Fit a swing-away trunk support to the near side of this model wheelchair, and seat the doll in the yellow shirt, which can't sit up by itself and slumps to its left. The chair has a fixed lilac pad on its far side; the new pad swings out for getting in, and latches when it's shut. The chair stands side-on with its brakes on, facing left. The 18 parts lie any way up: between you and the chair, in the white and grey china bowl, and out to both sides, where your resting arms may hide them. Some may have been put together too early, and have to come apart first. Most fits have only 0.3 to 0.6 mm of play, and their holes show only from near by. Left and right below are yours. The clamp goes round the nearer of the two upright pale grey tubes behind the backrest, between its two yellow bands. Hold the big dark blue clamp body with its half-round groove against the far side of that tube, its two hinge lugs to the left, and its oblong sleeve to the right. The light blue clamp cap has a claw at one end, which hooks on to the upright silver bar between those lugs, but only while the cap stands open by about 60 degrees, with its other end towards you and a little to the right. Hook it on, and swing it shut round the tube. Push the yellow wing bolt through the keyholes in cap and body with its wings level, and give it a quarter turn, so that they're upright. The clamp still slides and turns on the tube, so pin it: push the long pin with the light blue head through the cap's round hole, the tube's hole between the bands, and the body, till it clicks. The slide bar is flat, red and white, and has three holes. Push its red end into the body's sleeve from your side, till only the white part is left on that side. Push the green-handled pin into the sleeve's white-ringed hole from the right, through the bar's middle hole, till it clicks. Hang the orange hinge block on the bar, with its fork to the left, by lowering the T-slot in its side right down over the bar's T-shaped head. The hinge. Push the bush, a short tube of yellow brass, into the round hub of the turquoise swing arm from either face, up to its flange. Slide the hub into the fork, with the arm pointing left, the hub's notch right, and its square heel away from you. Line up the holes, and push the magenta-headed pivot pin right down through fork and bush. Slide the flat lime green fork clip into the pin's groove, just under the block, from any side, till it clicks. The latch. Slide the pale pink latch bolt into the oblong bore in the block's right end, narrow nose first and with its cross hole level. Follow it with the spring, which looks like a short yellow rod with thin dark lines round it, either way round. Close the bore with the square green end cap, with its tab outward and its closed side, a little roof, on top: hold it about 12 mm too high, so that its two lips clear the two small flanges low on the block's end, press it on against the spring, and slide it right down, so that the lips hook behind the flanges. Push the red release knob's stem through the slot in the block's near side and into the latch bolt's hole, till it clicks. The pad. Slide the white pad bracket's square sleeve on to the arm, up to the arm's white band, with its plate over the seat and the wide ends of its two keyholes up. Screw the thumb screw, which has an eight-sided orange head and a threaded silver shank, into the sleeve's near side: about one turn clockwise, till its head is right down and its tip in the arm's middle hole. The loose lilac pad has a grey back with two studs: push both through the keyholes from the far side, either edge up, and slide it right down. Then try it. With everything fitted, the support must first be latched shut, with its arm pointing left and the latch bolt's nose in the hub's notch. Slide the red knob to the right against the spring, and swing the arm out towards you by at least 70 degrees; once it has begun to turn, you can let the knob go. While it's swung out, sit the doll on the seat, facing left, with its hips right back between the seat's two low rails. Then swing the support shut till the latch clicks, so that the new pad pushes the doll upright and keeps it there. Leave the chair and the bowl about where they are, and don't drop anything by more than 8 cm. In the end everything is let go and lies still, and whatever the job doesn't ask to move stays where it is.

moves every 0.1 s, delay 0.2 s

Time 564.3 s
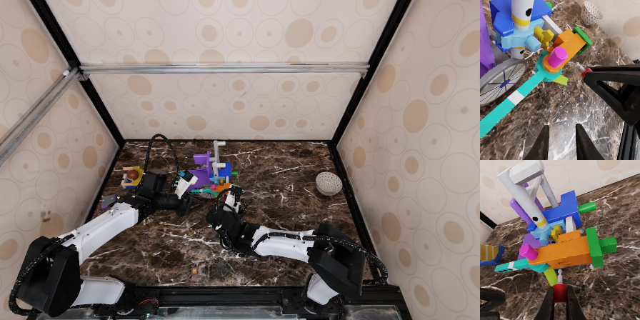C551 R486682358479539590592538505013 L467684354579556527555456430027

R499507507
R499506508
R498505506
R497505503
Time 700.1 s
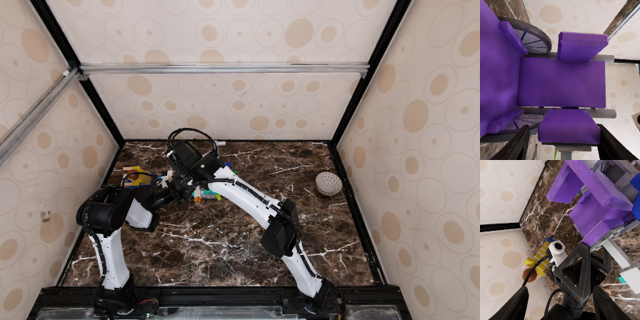C551 R452663374462573557557567452067 L456688382581495558492400502066

L499496502
L499496502
L499496501
L499496501
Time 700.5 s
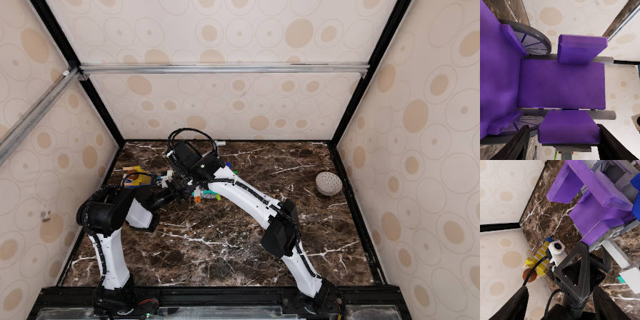C551 R452663374462573557557567452067 L456688382581495559492400502066

L499496501
L500496501
L500496500
L500496500
L500497500
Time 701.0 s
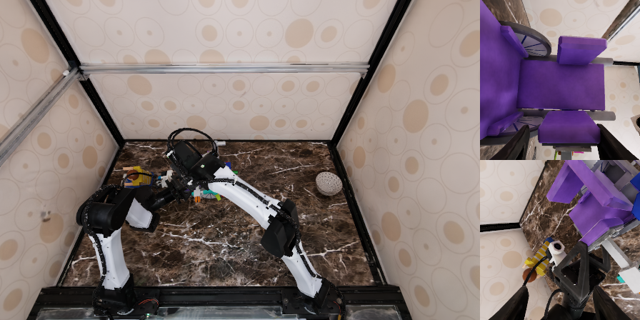C551 R452663374462573557557567452067 L455688383580495559492400503066

L500498500
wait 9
R508493494500500501495 L490498491500500500500
R516486487500499502495 L479497484498500500500
R526480482502498504490 L472492483501497507495
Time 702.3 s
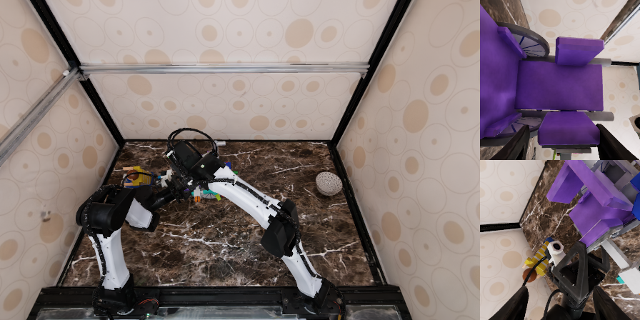C551 R452663374462573557557566452066 L455687383580494560491400502066

R531466480505497508490 L470488487504494514495
R530465485509495512490 L481488493508493524490
R526472491511494514490 L490498497507491531490
R522489498512492514490 L494512498504491537490
